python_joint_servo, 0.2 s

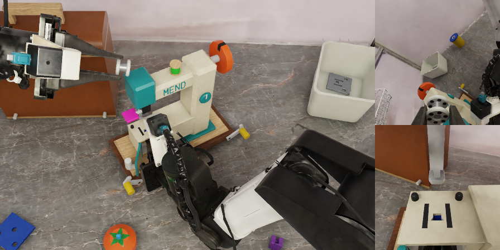R joints 49 121 48 56 19 6, 374 45 67, 84 47 -28, 49 -87 0, 6. L joints -11 87 82 -37 69 89, 320 83 335, 7 -97 -25, -68 14 -72, 21. Camera -29 0 681, 59 -4 -81, -2 -100 4
right.servo_j([0.854, 2.115, 0.839, 0.976, 0.327, 0.105])
right.gripper.move(0.006)
left.servo_j([-0.193, 1.515, 1.425, -0.646, 1.202, 1.560])
left.gripper.move(0.021)

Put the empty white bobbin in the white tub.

right.servo_j([0.857, 2.117, 0.843, 0.973, 0.329, 0.105])
right.gripper.move(0.021)
left.gripper.move(0.011)
